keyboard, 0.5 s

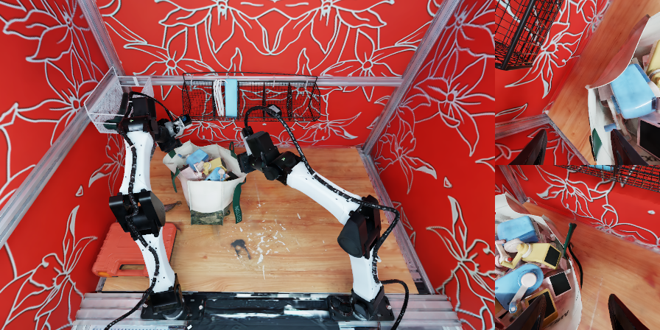R 0 621 580, -38 58 72, 89 0 46, 60. L -274 597 656, 22 74 64, 50 48 -72, 61. Camera 880, 0 76 65, 100 0 0

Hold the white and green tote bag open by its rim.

R> a18 f36 w20 q2 x1 L> d2 f42 w17 q1 x1
